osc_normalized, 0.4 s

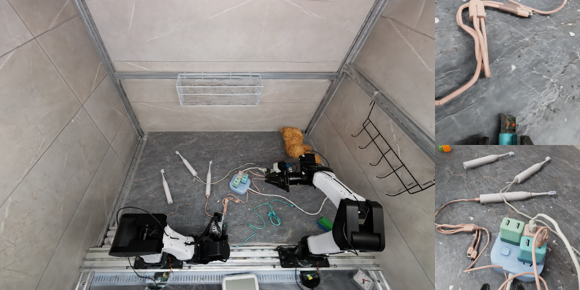R 287 -176 167, 19 91 -37, 98 -21 -1, 18. L 118 32 17, 68 -43 -59, -37 -90 23, 23. Camera -121 67 886, 65 -1 -76, -1 -100 1

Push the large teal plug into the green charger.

[0.000, 0.000, 0.000, 0.000, 0.000, 0.000, 0.64, 0.004, 0.000, 0.003, 0.000, 0.000, 0.000, 0.53]
